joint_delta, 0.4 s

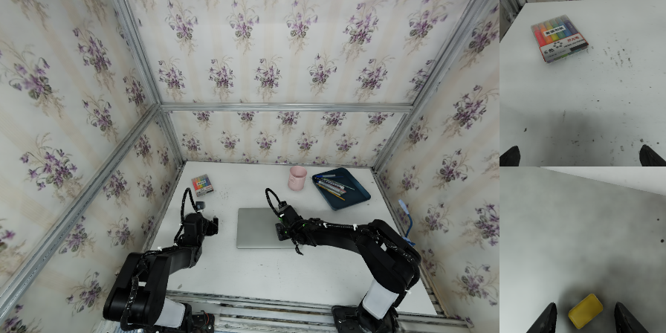R joints 38 103 53 -10 11 23, 332 -75 34, 52 17 -84, 24 -97 -5, 46. L joints -9 87 25 31 -7 0, 376 270 76, 86 0 -51, -4 -100 -7, 95. Camera -91 62 862, 70 0 -71, -3 -100 -3

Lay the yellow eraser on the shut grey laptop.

R502397515382498497501
